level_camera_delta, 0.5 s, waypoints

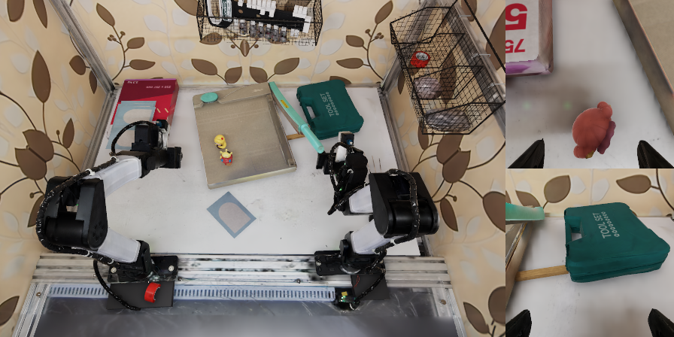R 252 821 541, -6 30 95, 100 4 5, 93. L -298 838 535, 8 80 59, 99 -1 -11, 71. Camera 919, -2 87 50, 100 2 0

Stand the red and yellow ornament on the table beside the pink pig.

R500500500 L670453459497554502501
